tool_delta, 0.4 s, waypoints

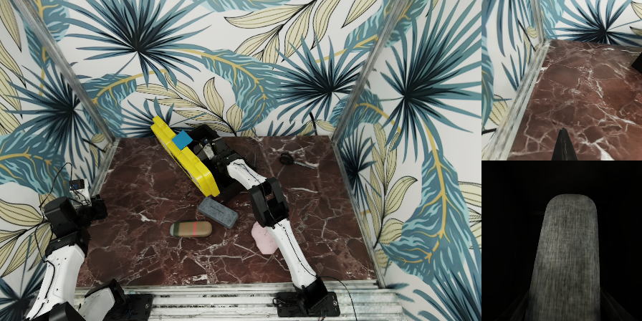R -141 883 656, -48 69 54, 75 0 66, 61. L -497 744 392, -15 48 86, 98 0 18, 0. Camera 925, 0 80 60, 100 0 0

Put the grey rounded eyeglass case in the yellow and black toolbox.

R489499513499499501489 L500500500500500500500
